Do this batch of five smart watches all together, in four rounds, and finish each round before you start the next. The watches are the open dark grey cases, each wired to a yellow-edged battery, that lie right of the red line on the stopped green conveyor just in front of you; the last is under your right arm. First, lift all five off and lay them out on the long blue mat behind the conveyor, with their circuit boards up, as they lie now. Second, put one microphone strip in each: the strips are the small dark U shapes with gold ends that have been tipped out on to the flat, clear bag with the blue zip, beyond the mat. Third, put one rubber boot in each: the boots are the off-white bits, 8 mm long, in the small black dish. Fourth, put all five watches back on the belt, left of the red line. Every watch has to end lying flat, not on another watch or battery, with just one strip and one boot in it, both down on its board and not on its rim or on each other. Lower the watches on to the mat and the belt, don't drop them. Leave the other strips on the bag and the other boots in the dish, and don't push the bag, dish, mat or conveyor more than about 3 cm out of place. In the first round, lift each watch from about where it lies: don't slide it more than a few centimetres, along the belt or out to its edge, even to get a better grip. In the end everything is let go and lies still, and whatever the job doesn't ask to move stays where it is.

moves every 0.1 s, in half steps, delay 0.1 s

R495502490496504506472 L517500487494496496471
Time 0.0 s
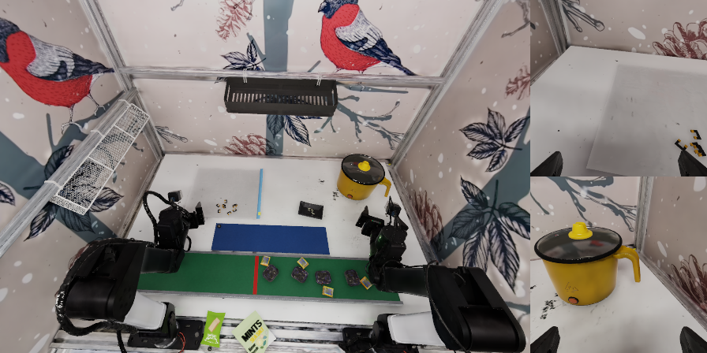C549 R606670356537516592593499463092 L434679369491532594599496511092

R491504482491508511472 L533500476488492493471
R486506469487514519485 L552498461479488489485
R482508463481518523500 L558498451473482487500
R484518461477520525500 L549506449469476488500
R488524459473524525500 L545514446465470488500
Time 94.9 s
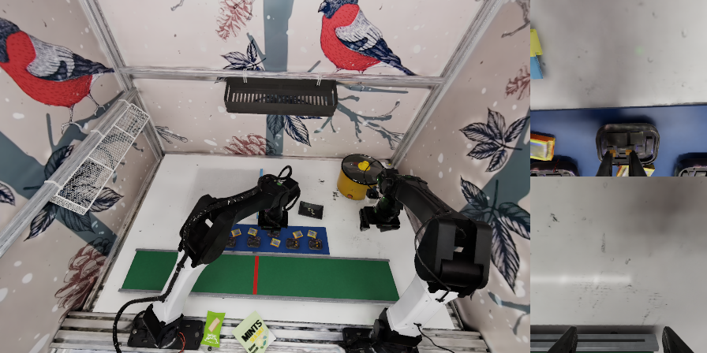C549 R600686347499600500600501495064 L513699351501600500600499492014

L498504502
hold
hold
hold
hold
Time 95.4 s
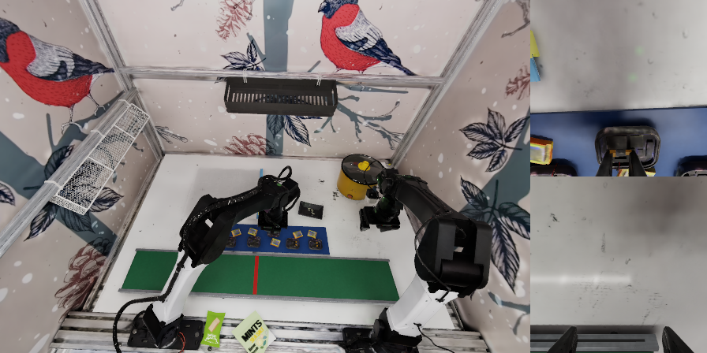C549 R600686347499600500600501495064 L513699352501600500600499492014

L498500502500498500514
L500500500500498500505
hold
L500500500500498500495
hold
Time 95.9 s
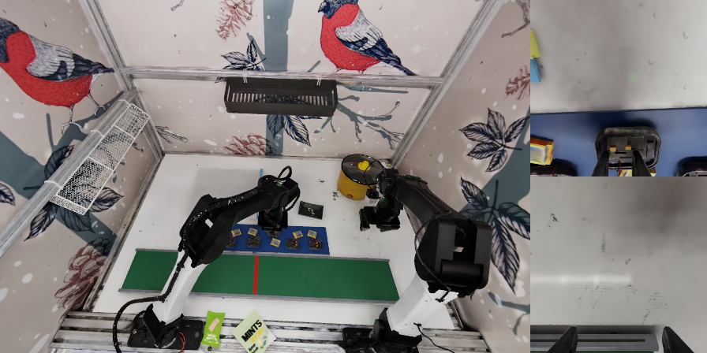C549 R600686347499600500600501495064 L513699352501600500600499492019

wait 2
L500486500
L500472500
L500456502
L502440504
L487438511
L467442514
L441454519498498500500
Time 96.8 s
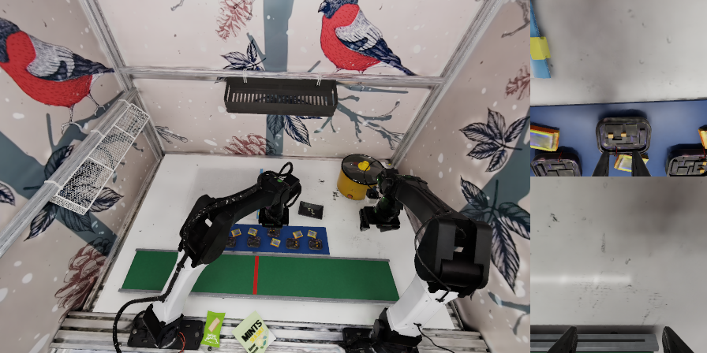C549 R600686347499600500600501495064 L513695352500600500600500492019

L422456534
L416456536502498498500
L416456534504498496500
L422458534504502496500
L424460534506502496500
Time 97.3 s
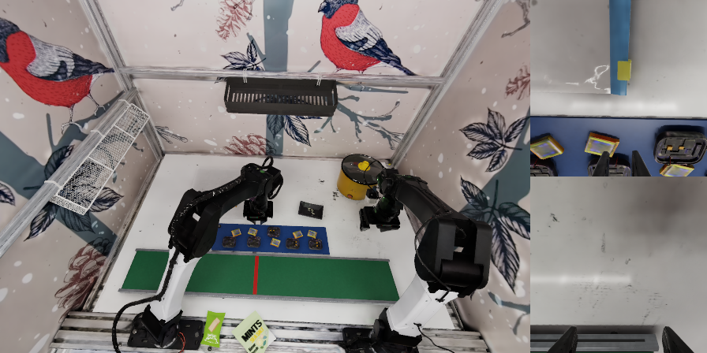C549 R600686347499600500600501495064 L496694359498600497600502498019

L424462540506502494500
L422464540506502494500
L424462542508502494500
L424462542508502494500
L424462540508504494500
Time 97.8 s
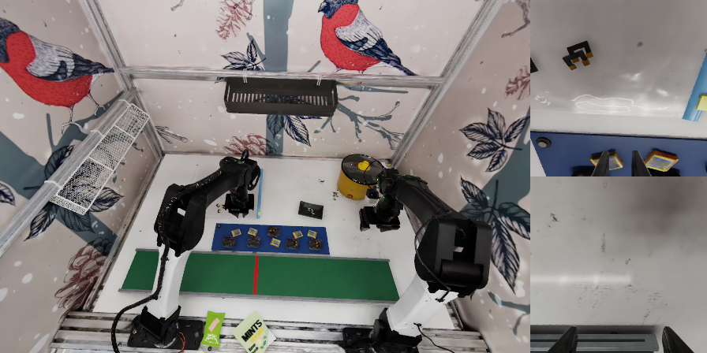C549 R600686347499600500600501495064 L481694366498600496600502501019

L424462540508504496500
L430470538508504496500
L442478535508502496500
L454482532508504496500
L464486530508504496500
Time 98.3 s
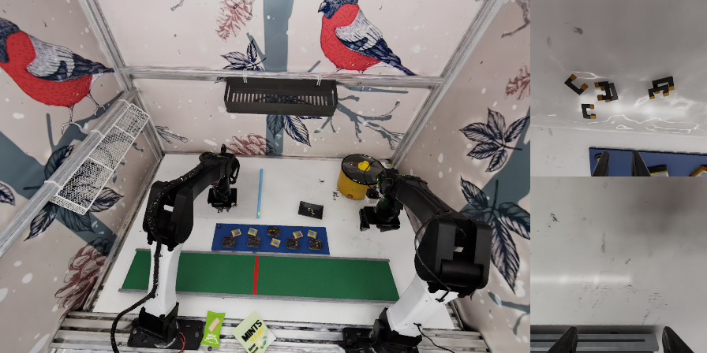C549 R600686347499600500600501495064 L466694372499600496600501503019

L471490528508504496500
L483490521508504498500
L491498518506502498500
L497504514
L497508510
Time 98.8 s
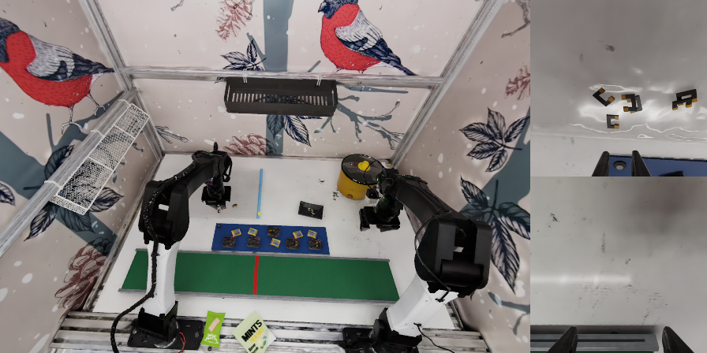C549 R600686347499600500600501495064 L461694374499600497600501503019

L494514508
L492516506
L490518507
L492514506
L494508506
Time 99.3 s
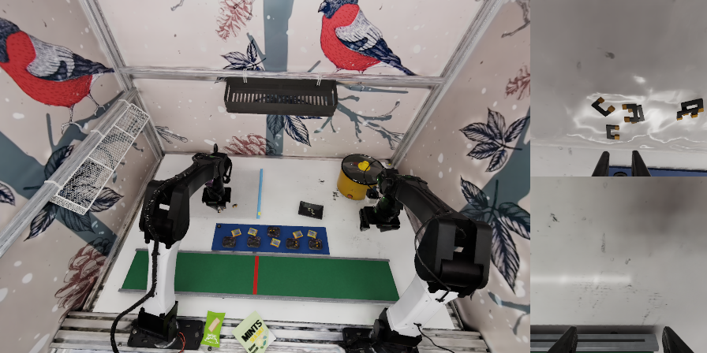C549 R600686347499600500600501495064 L461697375499600498600501503019

L496502506
L496500506
L496498504
L496498504
L496498502
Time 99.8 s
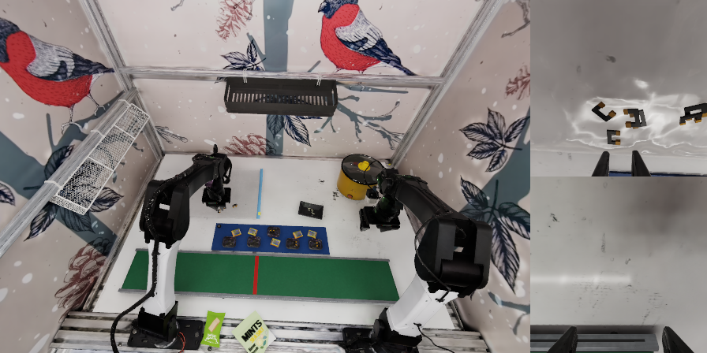C549 R600686347499600500600501495064 L461697375499600498600501502019

L496498502
hold
hold
hold
hold
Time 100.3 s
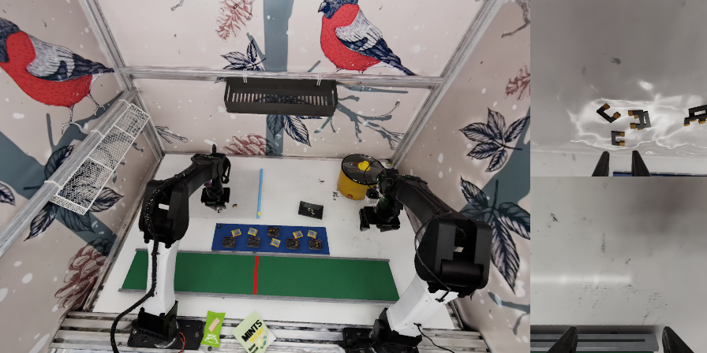C549 R600686347499600500600501495064 L460697375499600498600501502019

L500506502502500498500
L498512502504502498500
L496518502504504498500
L496514502
L498508506
L500510508
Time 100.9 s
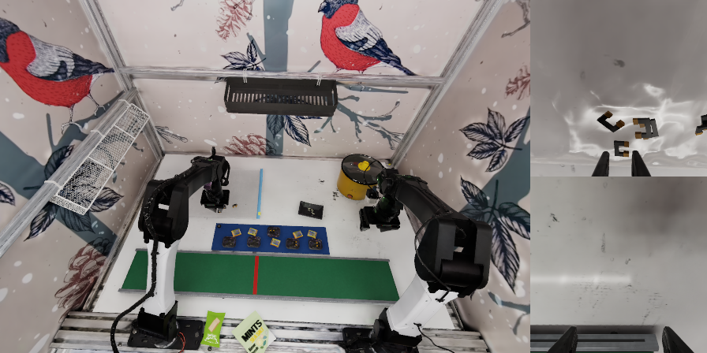C549 R600686347499600500600501495064 L459700375500600499600500501019

L502510504
L500510502
L500510500
L500510498
L500508496
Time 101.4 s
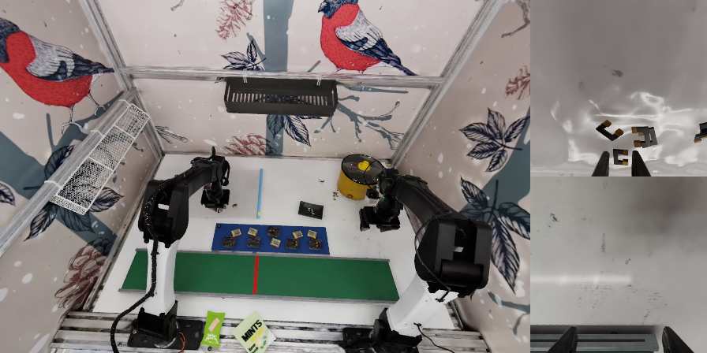C549 R600686347499600500600501495064 L459701376500600501600500500019

L500506496
L500506496
L500504498
hold
hold
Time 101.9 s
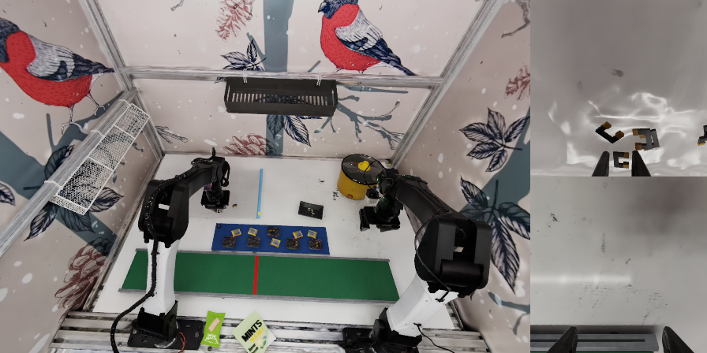C549 R600686347499600500600501495064 L459702376500600501600500500019

hold
hold
L500504500
L500504498
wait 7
L500502500500500500487
L500502500500500500487
L500502498500500500495
hold
L500484498
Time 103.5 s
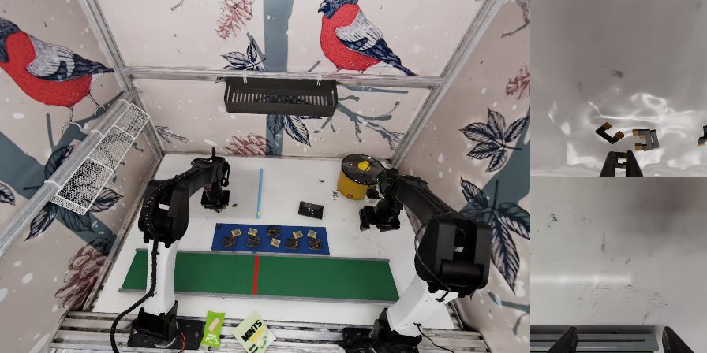C549 R600686347499600500600501495064 L459702376500600501600500500010

L500466498
L500446498
L502424500
L518416491
L533414476
L554428455
L571432442504502500490
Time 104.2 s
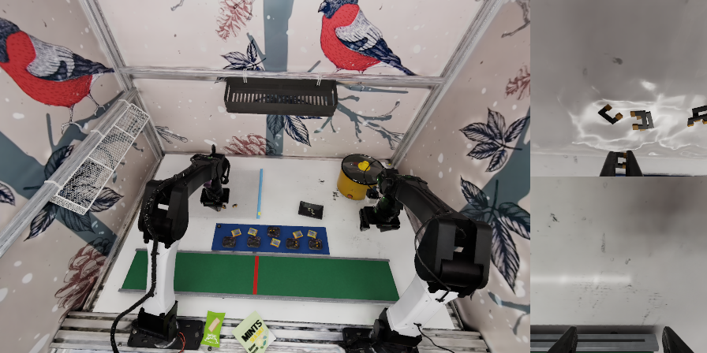C549 R600686347499600500600501495064 L461697374499600499600501500010

L579444436
L575452436504500500504
L569458438506496498500
L569456442508494498500
L550454465510494495490
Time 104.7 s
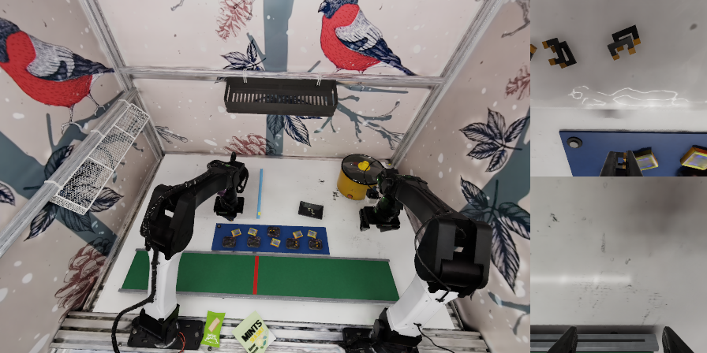C549 R600686347499600500600501495064 L475695361498600495600502496010

L554454469512494495490
L558456465510496495504
L568458452510496495500
L554458463510496495500
L552464465510496495490
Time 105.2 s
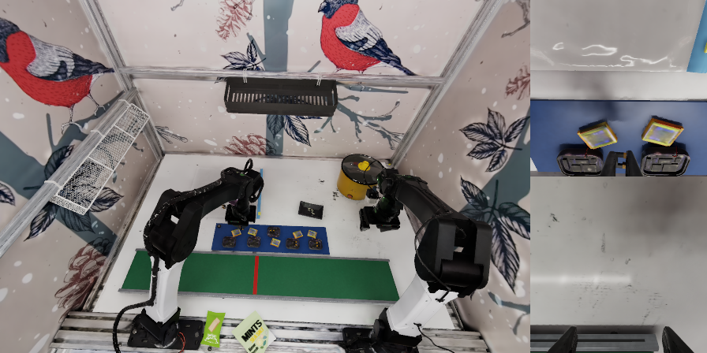C549 R600686347499600500600501495064 L486695352498600495600502495010

L547468472510496495490
L545472472510494495504
L545472472510496495500
L541470476510496495500
L528466491510496493490
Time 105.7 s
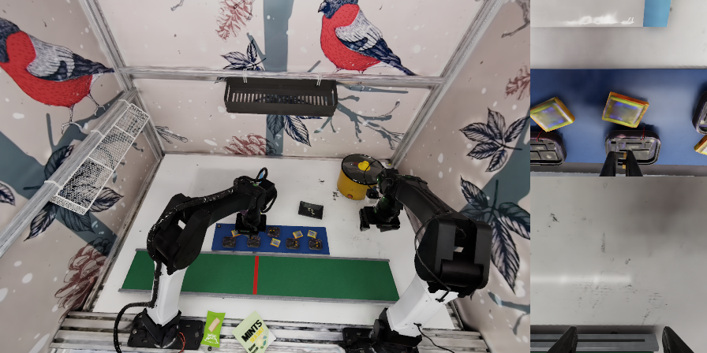C549 R600686347499600500600501495064 L494696345497600495600502495010

L518472497510496493490
L512476499510498493504
L512480499508498496500
L514480501508498496490
L516480501508498494490
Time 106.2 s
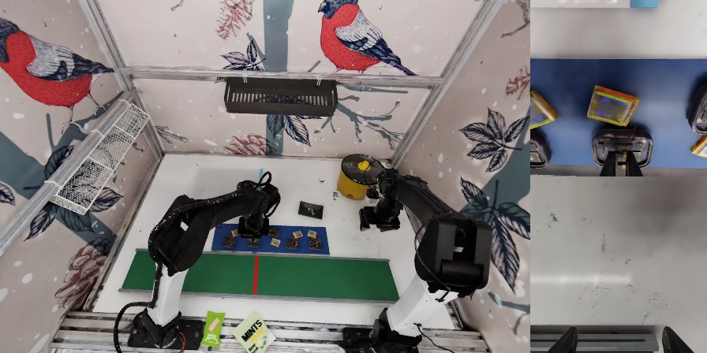C549 R600686347499600500600501495064 L496698343498600496600502497010

L516486499508500496504
L514486497506500496500
L514480499506500496490
L512478501506500496490
L510478499506500498504
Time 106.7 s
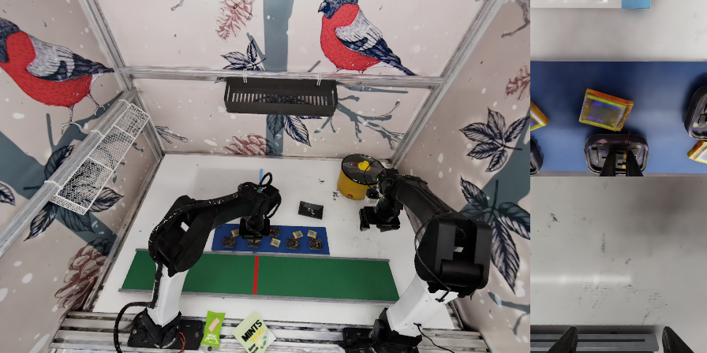C549 R600686347499600500600501495064 L497699343499600497600501497010

L510478499
L508478500506500498490
L506478500
L504478504504500498504
L502480504
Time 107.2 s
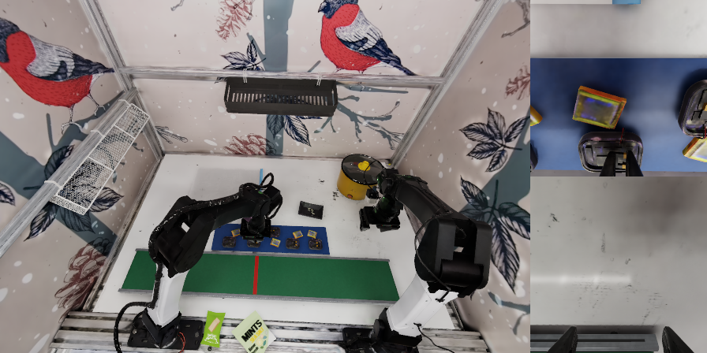C549 R600686347499600500600501495064 L498699342499600498600501496010

L500484504504500500490
L500490502
L500492502502500500504
L500496502
hold
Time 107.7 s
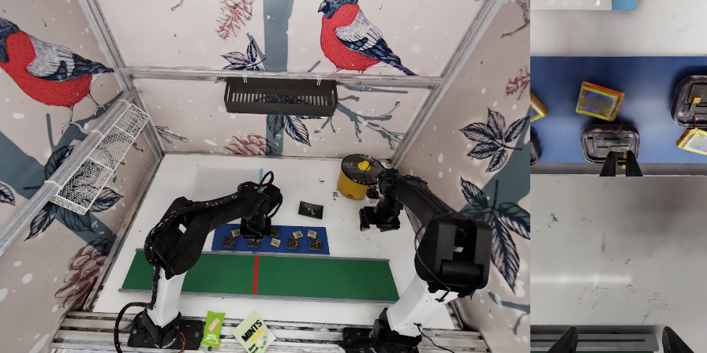C549 R600686347499600500600501495064 L498697342500600499600500497010

L500498502500500500490
hold
L500500502500500500504
hold
L500502502500500500490
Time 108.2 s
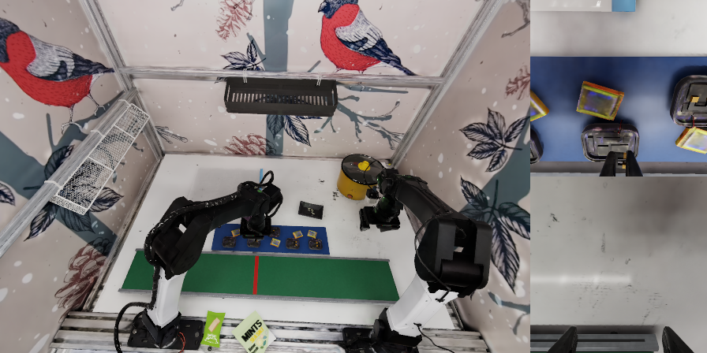C549 R600686347499600500600501495064 L498696343500600499600500497010

hold
L498506498500500500504
L498512494
L496514492500502500490
L496518492
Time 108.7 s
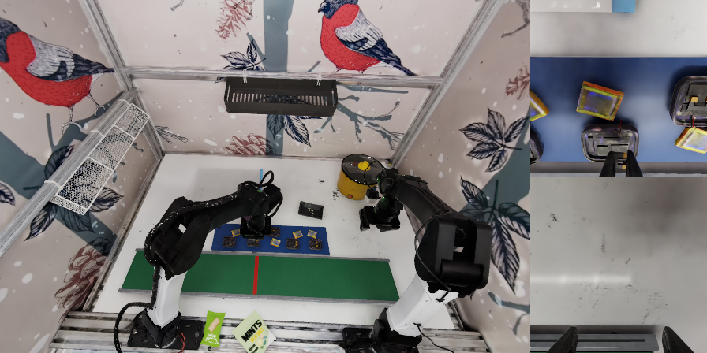C549 R600686347499600500600501495064 L498697343500600499600500497010

L496520494500502500504
L500516496
L500514498500502500490
L500514496
L498514496500502500504
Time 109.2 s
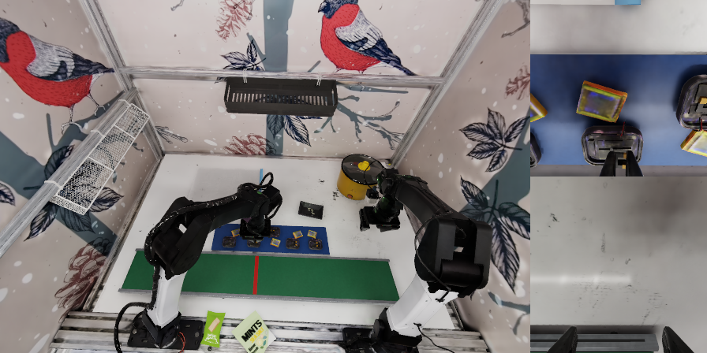C549 R600686347499600500600501495064 L497698342500600499600500497010

L498512496
L498514496
L498512494500502500490
L498510496
L500506498500500500504
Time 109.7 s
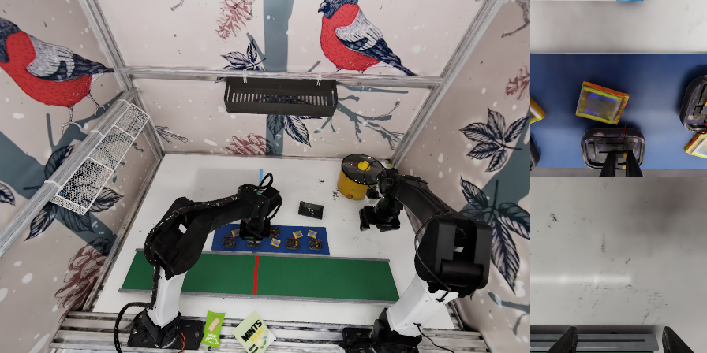C549 R600686347499600500600501495064 L497699342499600499600500497010

hold
hold
L500500500500500500490
hold
L500500498498500500504
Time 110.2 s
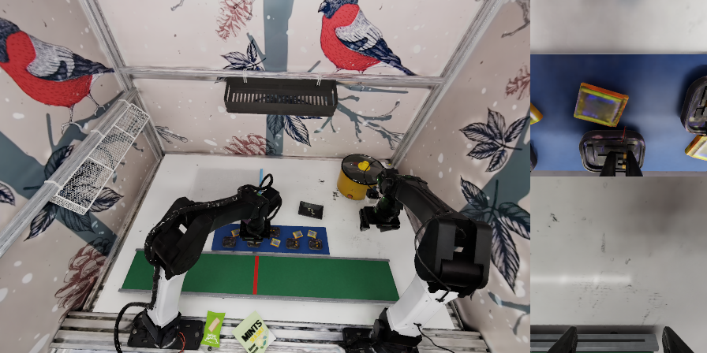C549 R600686347499600500600501495064 L497699342500600499600500496010

L498500498498500500514
L500500498500500500506
hold
hold
hold
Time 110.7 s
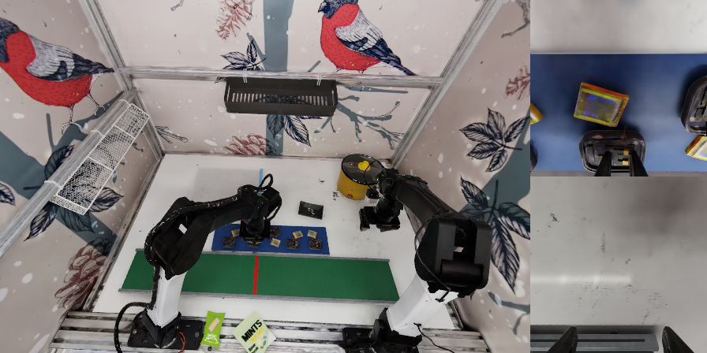C549 R600686347499600500600501495064 L497699342500600499600500496016

hold
hold
R481502511500500500470 L500486500
R463504520498500500470 L500472500
R442506531500502500484 L496468506500502500500
R422510542 L493464512
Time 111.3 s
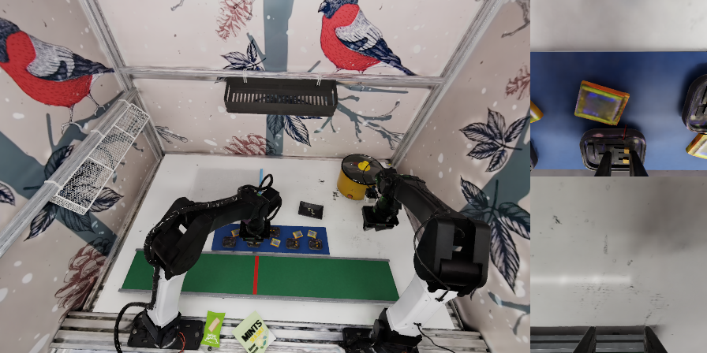C549 R598686349500600500600500495035 L497699341500600499600500496016

R418510540 L491464516500506500500
R420510542 L474472531500514500500
R420510542498506500500 L456478546500522500500
R420512542498506500500 L443482557500528500500
R418512540498506500500 L437486563500534500500
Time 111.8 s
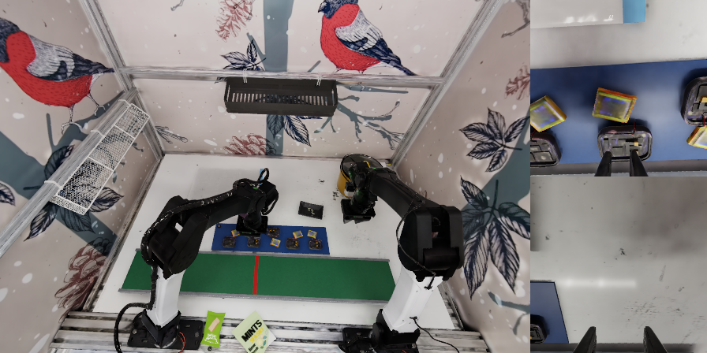C549 R581688358500600501600500497034 L492695347500600499599500488016

R418512536498506500500 L439490565500540500500
R418512534496506500500 L437494565500542500500
R418512536496506500500 L435502565498544502508
R418514534496506500500 L433512564494546504508
R419516530496506498500 L435518563492546504505
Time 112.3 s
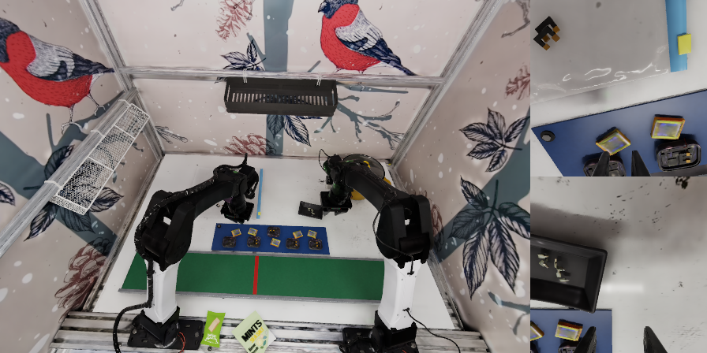C549 R566689367499600502600501497034 L481691359502600502595499470021

R433516522494506498500 L433518562492546504500
R447518515494506498500 L433516562494546502500
R460518508494506498500 L433514560494546502500
R478514501494504498500 L454514538494534502500
R486512497 L460518532492532502500
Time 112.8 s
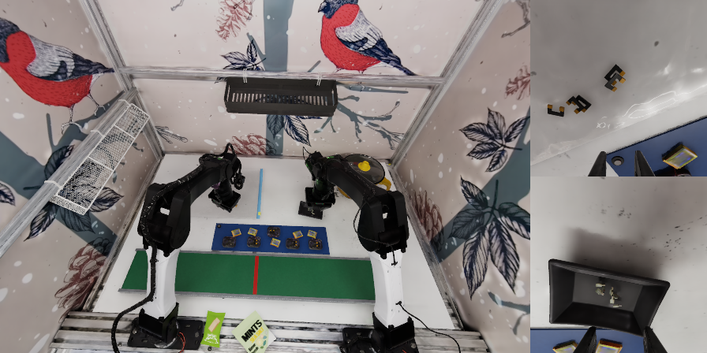C549 R555692372500600501600501496034 L468692372501600503585501448023

R492508494 L465520528492530502500
R492508496 L464522532492528500500
R492508496 L462522530492524500500
R492508498 L465522524492520500500
R492508498 L475520517492516500500
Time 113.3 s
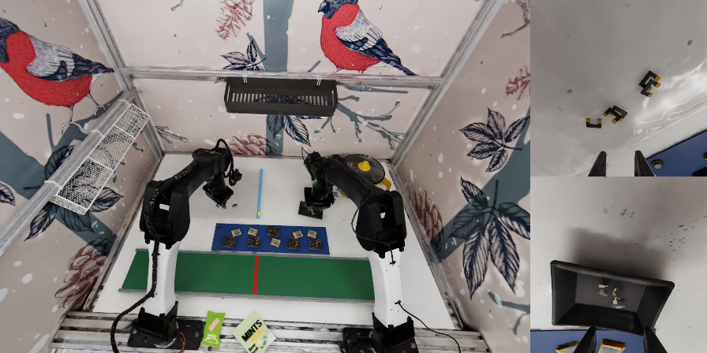C549 R554692372500600500600500495034 L462692379500600502576502435023

R494506498 L483524513492514500500
R496502498 L484528509492514500500
L484532509494512500500
L482532509494512498500
L483532513494510498500
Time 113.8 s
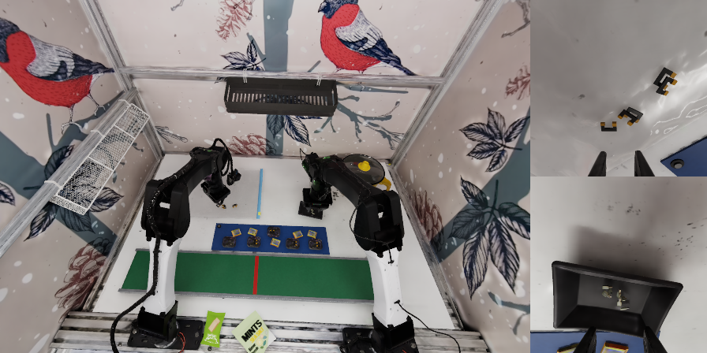C549 R553693372500600499600500495034 L459693381499600501570502428023

L487532511494508498500
L490528509494504498500
L494522508
L496518508
L496518508
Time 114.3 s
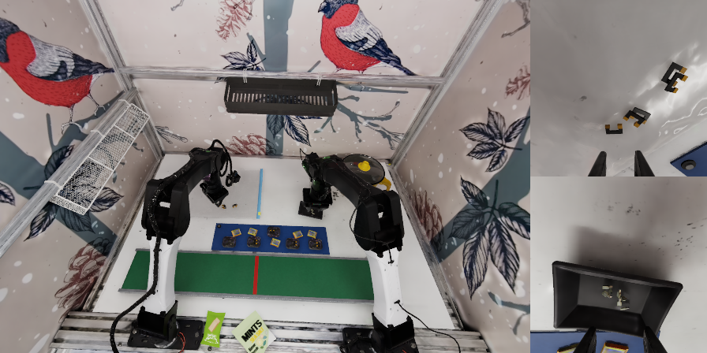C549 R553693372500600499600500495034 L458695381499600500567501425023

L496520506
L496518504
L498512502
hold
L504496502
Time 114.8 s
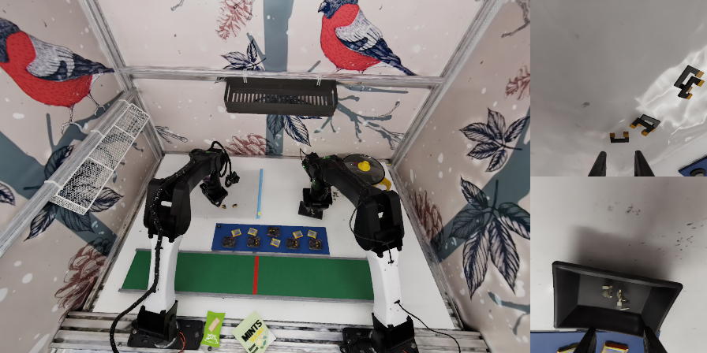C549 R553693372500600499600500495034 L457698382499600499567500426023

L504496502
hold
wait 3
L498508496500492500500
L496514494500484500500
L494520492498478502500
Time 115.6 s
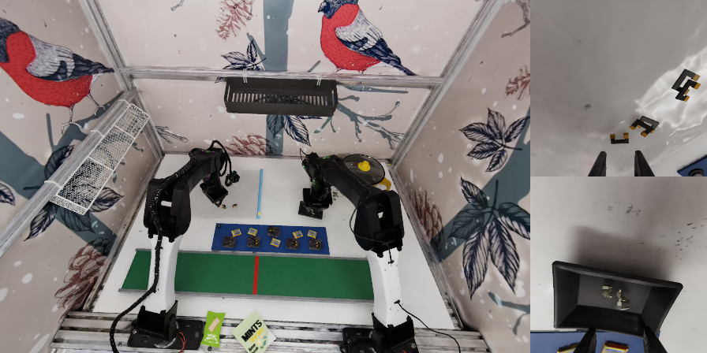C549 R553693372500600499600500495034 L457698382500600499567499426023

L493520490498478502500
L494518496500484500500
L494522496500488500500
L494518496500492500500
L496516496500494502500
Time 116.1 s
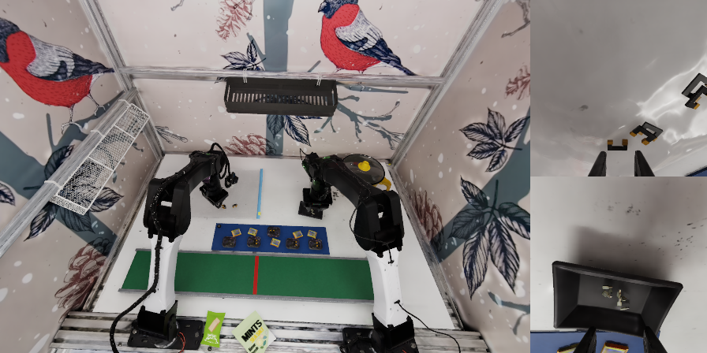C549 R553693372500600499600500495034 L457700381500600498573499432023

L498516496
L498514496
L496512496
L496512494
L496512494
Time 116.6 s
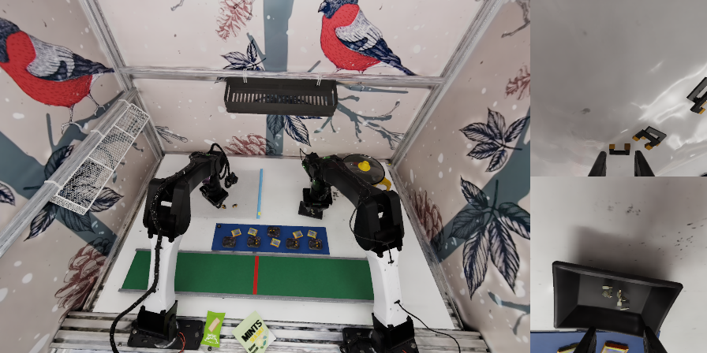C549 R553693372500600499600500495034 L457701382500600499574499432023

L496512494
L496512494
L496510494
L498508496
L498504498
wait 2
